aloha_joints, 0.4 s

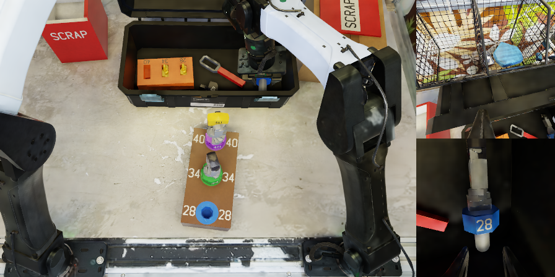R joints 27 135 118 -79 13 33, 402 -142 65, 0 -24 -97, -10 -97 23, 36. L joints -21 122 139 -49 -7 -5, 547 117 353, 82 -19 -53, -22 -98 1, 0. Camera 4 9 721, 35 -2 -94, -1 -100 2
[-0.367, 2.128, 2.420, -0.860, -0.121, -0.093, 0.00, 0.473, 2.357, 2.056, -1.371, 0.219, 0.580, 0.39]

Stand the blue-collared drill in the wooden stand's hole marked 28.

[-0.360, 1.999, 2.255, -0.794, -0.011, -0.089, 0.12, 0.472, 2.351, 2.010, -1.297, 0.229, 0.540, 0.40]
